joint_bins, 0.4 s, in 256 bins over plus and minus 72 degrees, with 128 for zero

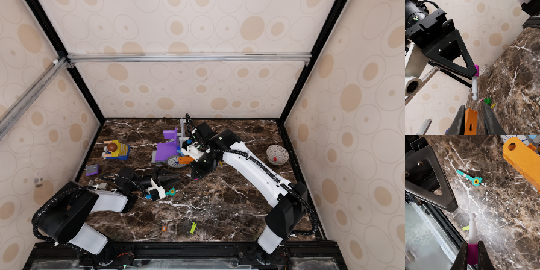R joints 40 96 96 -74 -21 -1, 238 -35 222, -3 43 -90, 68 -65 -34, 13. L joints -26 92 22 76 57 51, 239 37 198, 13 -99 6, -54 -12 -83, 22. Camera -109 -58 888, 64 -1 -77, 0 -100 1

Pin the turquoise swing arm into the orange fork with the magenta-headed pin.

128 128 128 128 128 128 19 123 130 131 127 123 129 58
